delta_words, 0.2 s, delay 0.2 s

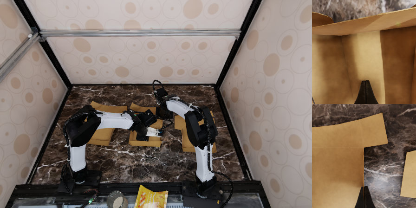R 56 832 555, -4 97 25, 100 6 -6, 1. L -42 870 449, 23 96 18, -14 21 -97, 0. Camera 887, 1 78 62, 100 -1 0

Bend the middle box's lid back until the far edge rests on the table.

R right 5 up 9 near 15 tipnear 13 cw 2 tipleft 1 close 1 L left 7 down 15 near 6 tipnear 1 tipleft 1
